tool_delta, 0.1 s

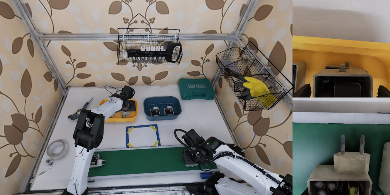R 245 803 276, -1 98 17, 100 0 7, 59. L -122 819 614, -5 88 48, 100 0 10, 84. Camera 867, 1 76 65, 100 -2 0

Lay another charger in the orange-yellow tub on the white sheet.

R498501502499498499465 L501500499500500499480
